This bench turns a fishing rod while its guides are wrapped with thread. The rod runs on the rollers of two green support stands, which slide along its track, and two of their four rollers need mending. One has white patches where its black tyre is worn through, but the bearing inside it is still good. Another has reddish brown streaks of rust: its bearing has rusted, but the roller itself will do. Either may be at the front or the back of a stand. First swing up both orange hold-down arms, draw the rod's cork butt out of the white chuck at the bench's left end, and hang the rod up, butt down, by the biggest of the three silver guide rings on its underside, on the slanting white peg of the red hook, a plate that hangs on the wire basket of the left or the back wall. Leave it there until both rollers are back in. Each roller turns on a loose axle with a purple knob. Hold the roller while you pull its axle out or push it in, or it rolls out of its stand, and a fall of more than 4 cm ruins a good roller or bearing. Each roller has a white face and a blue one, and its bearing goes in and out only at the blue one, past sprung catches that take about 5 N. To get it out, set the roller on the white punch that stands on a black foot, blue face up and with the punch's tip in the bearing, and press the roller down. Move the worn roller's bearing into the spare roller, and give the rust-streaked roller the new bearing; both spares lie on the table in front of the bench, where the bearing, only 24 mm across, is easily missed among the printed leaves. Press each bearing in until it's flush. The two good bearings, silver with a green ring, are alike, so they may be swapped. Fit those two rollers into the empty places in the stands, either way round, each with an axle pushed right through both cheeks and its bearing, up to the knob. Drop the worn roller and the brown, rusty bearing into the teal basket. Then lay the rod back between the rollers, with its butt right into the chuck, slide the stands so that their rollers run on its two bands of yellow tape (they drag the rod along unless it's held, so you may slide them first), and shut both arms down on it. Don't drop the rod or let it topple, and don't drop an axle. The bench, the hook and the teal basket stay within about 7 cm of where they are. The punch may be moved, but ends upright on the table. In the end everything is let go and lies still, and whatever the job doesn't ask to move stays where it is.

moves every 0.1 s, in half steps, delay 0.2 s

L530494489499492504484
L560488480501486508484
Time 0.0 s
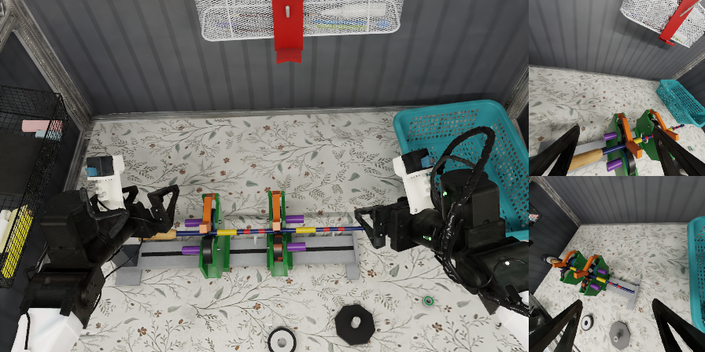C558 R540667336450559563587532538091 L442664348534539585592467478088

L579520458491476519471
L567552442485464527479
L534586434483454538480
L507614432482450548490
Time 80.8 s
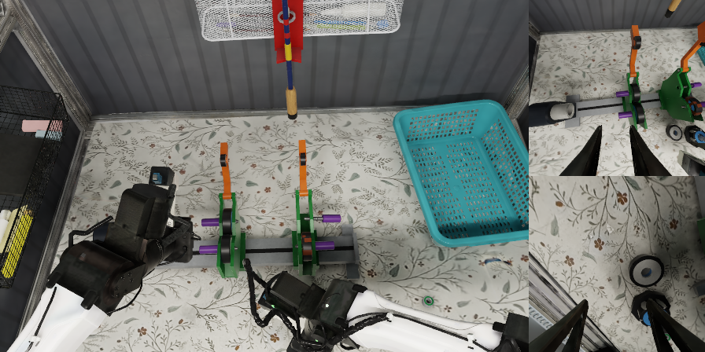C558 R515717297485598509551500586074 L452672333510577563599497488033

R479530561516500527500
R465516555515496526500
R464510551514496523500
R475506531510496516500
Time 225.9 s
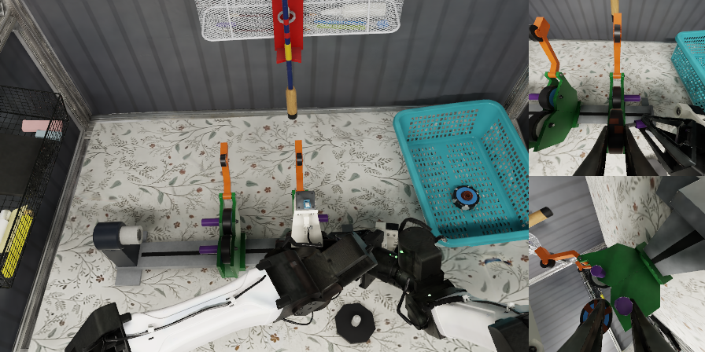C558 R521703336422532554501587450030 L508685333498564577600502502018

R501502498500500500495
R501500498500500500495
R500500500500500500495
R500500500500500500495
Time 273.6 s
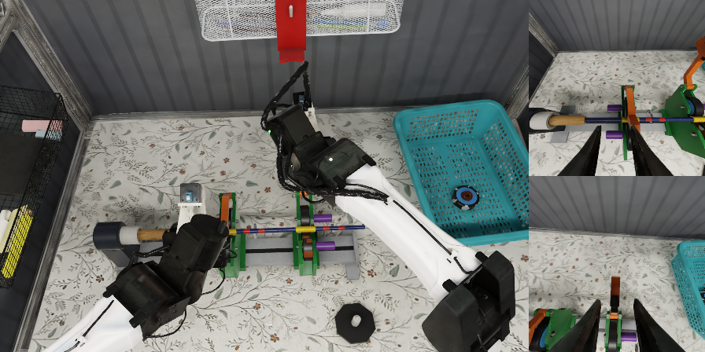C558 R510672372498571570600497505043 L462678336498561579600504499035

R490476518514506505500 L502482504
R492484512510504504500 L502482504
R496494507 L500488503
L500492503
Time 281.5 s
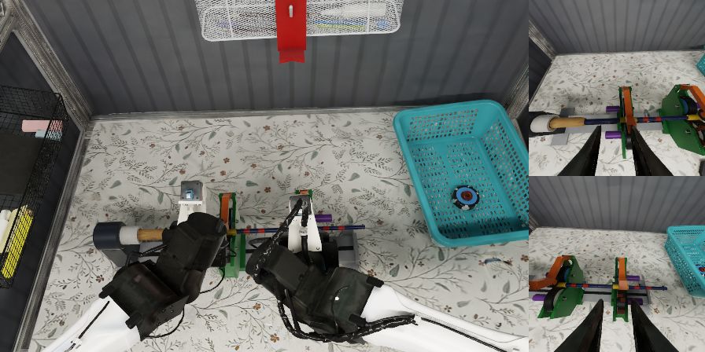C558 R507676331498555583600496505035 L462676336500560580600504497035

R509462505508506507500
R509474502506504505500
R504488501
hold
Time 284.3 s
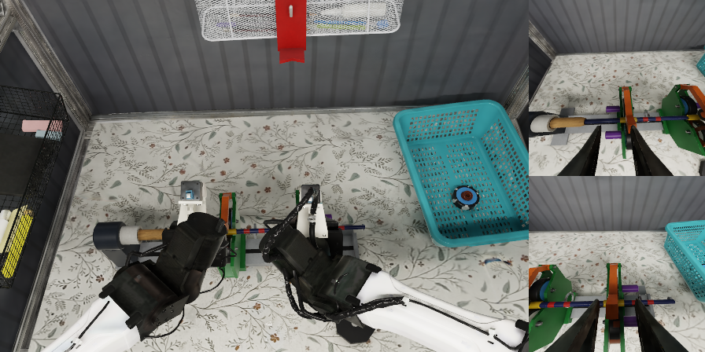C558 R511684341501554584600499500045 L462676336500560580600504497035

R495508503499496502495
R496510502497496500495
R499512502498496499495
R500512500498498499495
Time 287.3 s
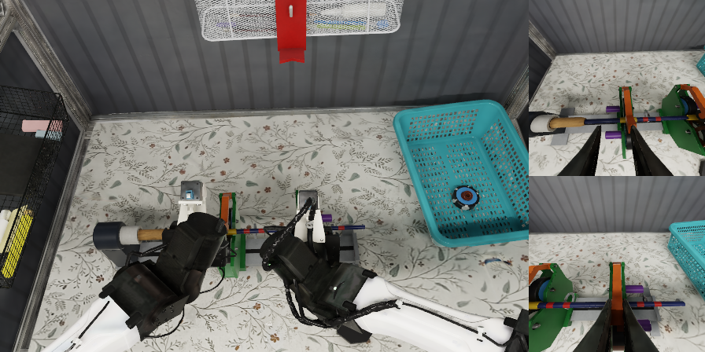C558 R509687341499550586600500501014 L462676336500560580600504497035

R495524490494498498500
R495524490494498498523
R495524490494498498523
R495520490494498498513
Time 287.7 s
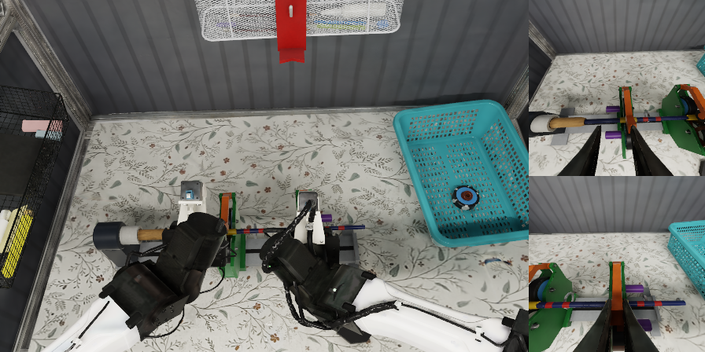C558 R509688340499551586600500501023 L462676336500560580600504497035

R492510491
R491504492
R492502493
R492464493500496503500
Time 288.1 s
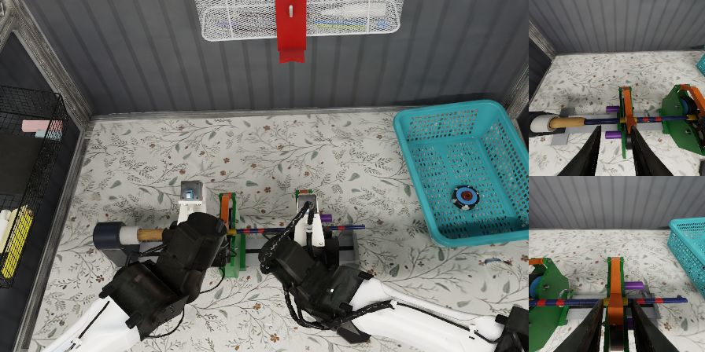C558 R509690340500552585600498501036 L462676336500560580600504497035

R494424492
R493390483503498505500
R494360479505498510500
R505382464503500505500
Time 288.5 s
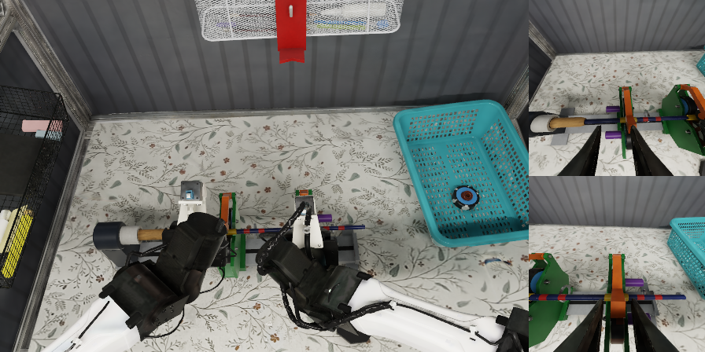C558 R507684338499554584600498503036 L462676336500560580600504497035

R516416458
R519458466498504496500
R520476483500506494500
R518474497504506498500
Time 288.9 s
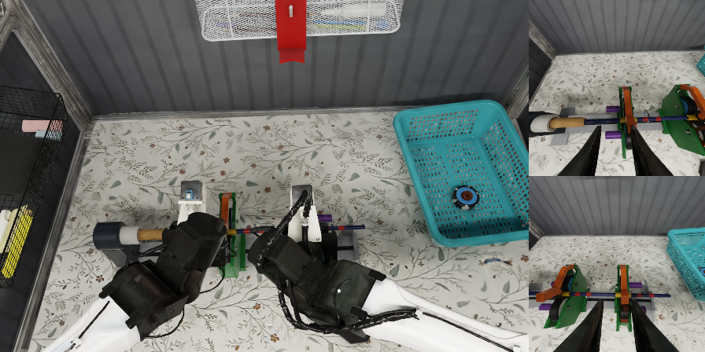C558 R506674333496554584600499505036 L462676336500560580600504497035

R513468503506506502500
R509466505507504504500
R509466505507504504500
R506468505507504504500
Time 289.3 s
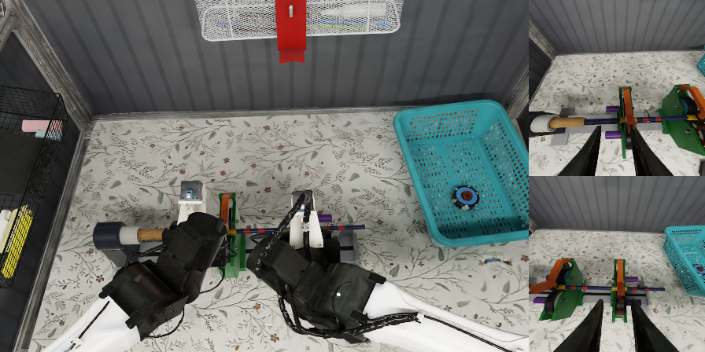C558 R508674332499556583600497504036 L462676336500560580600504497035

R507474504507504504500
R504484501
R502494501
hold
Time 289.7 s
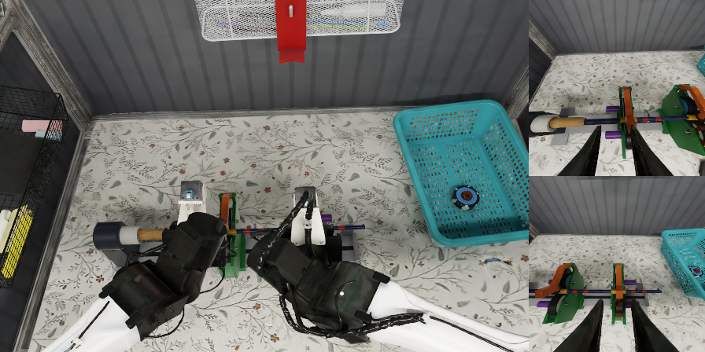C558 R509670332499553585600498502036 L462676336500560580600504497035

R497504500
R497502500
R497502500
hold
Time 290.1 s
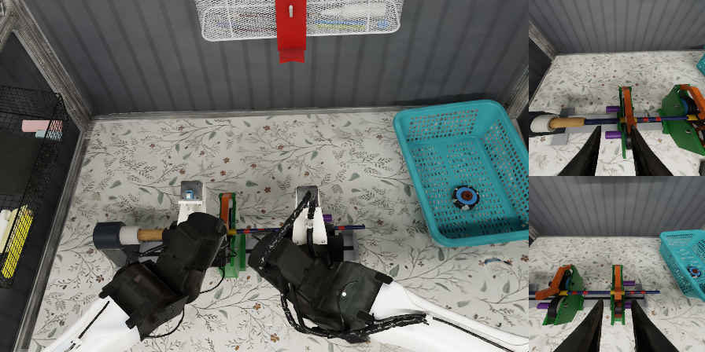C558 R509670332500552585600498502036 L462676336500560580600504497035

R497502500
hold
hold
hold
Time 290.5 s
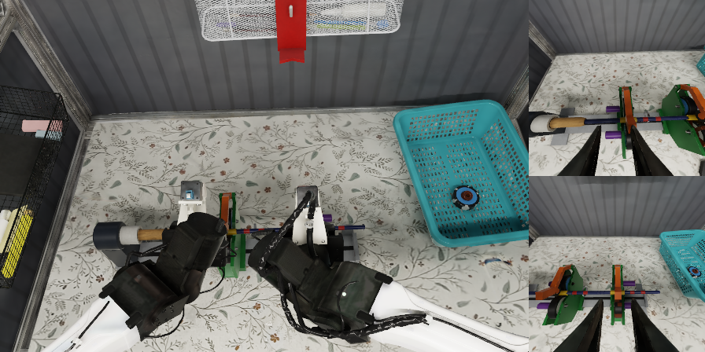C558 R509670332500552585600498502036 L462676336500560580600504497035

hold
hold
hold
hold
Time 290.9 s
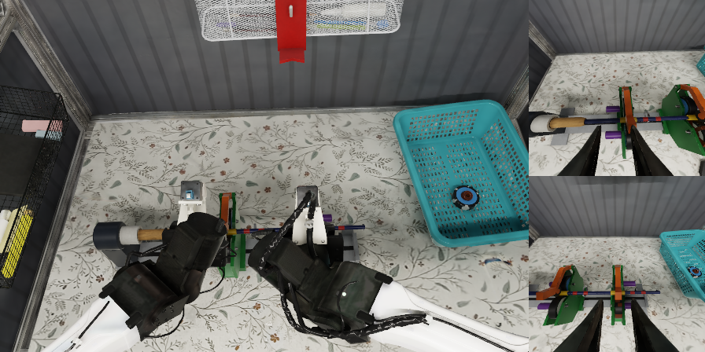C558 R509670332499552585600499501036 L462676336500560580600504497035

hold
hold
hold
hold
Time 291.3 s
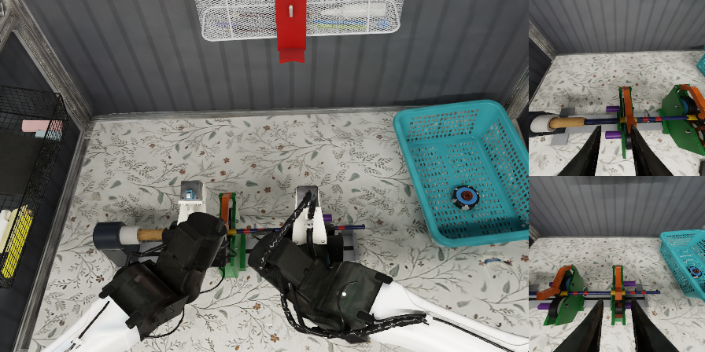C558 R509670332499552585600499501036 L462676336500560580600504497035

done
